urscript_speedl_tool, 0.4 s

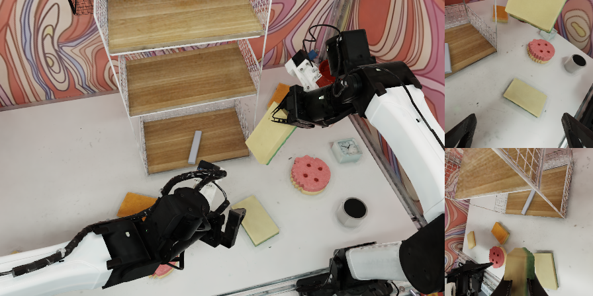R 109 518 459, -65 69 32, 76 58 29, 10. L -6 615 307, 51 55 66, 84 -18 -51, 94. Camera 789, 0 81 59, 100 1 0

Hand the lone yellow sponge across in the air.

speedl(in_tool([0.079, 0.072, -0.036, -0.24, 0.12, -0.01]), a=5) # right
rq_move(255) # right
speedl(in_tool([-0.025, 0.023, 0.039, 0.27, -0.15, -0.19]), a=5) # left
rq_move(1) # left
